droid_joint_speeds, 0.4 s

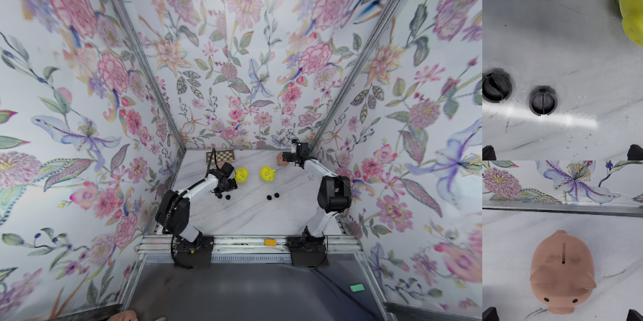R joints 1 106 79 -13 -1 -1, 524 -292 174, 77 2 -64, 3 -100 0, 93. L joints -30 89 63 -49 0 -48, 283 142 108, 23 -13 -97, 28 -94 19, 93. Camera -133 55 885, 65 0 -76, 0 -100 0

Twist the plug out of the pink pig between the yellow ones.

[0.00, 0.00, 0.00, -0.01, 0.00, 0.00, 0.00, 0.00, 0.00, 0.00, 0.00, 0.00, 0.00, 0.00]
